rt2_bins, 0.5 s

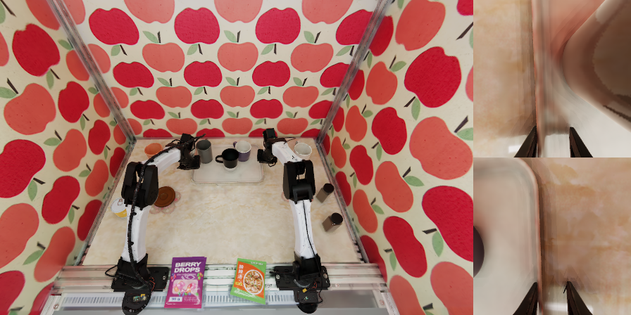R 556 -210 16, 36 11 -93, -2 -99 -13, 31. L 514 161 17, 33 -16 -93, -2 -99 16, 31. Camera -126 -50 868, 64 -1 -77, -1 -100 1

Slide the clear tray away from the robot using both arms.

0 140 124 129 120 115 124 166 133 122 128 129 121 126 168
